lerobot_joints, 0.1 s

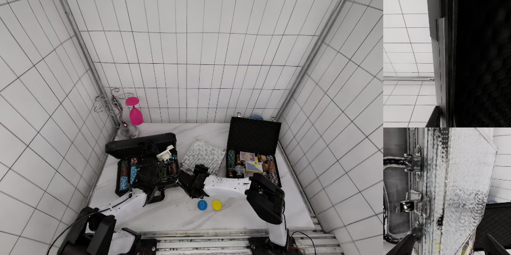R joints 61 116 78 -33 50 -20, 317 0 80, 77 -22 -60, 57 -19 80, 76. L joints -22 74 29 47 -33 91, 385 248 249, 98 20 3, 2 1 -100, 14. Camera -100 76 877, 68 -3 -73, -2 -100 2
{"right_j1.pos": 61.2, "right_j2.pos": 116.5, "right_j3.pos": 77.7, "right_j4.pos": -33.4, "right_j5.pos": 50.3, "right_j6.pos": -20.0, "right_grip.pos": 82, "left_j1.pos": -22.2, "left_j2.pos": 74.2, "left_j3.pos": 28.5, "left_j4.pos": 46.9, "left_j5.pos": -33.5, "left_j6.pos": 91.3, "left_grip.pos": 15}

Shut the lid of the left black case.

{"right_j1.pos": 62.3, "right_j2.pos": 116.4, "right_j3.pos": 77.1, "right_j4.pos": -35.9, "right_j5.pos": 52.7, "right_j6.pos": -18.4, "right_grip.pos": 81, "left_j1.pos": -24.1, "left_j2.pos": 71.7, "left_j3.pos": 25.0, "left_j4.pos": 48.1, "left_j5.pos": -35.4, "left_j6.pos": 91.9, "left_grip.pos": 11}
